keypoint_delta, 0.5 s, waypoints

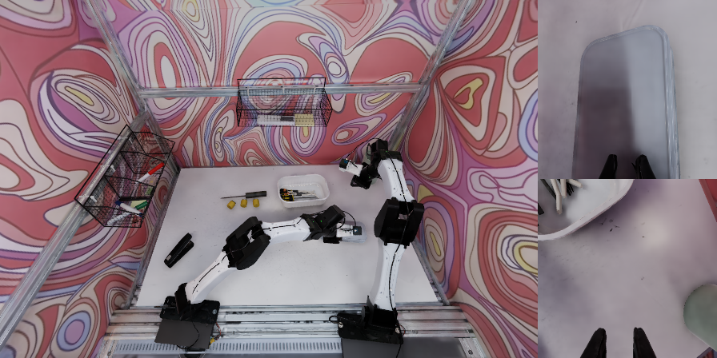R 358 759 635, -22 91 35, 50 -20 84, 19. L 276 851 443, 65 70 30, -7 44 -89, 11. Camera 897, -2 75 66, 100 3 0

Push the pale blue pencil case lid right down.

R500500500502499504498501496 L498502500493520464500487534
